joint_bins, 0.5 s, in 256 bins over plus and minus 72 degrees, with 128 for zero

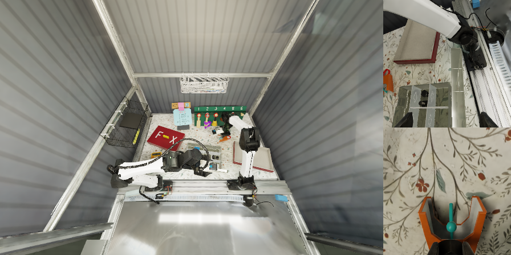R joints 8 121 99 -68 -6 -91, 396 -226 60, -3 10 -99, 99 16 -2, 20. L joints -80 66 66 -35 4 26, 51 -50 271, 7 -81 -58, -94 15 -32, 62. Camera -147 49 897, 61 1 -79, -1 -100 -2

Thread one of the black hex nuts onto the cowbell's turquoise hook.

128 128 126 130 128 128 0 128 128 128 128 128 128 168
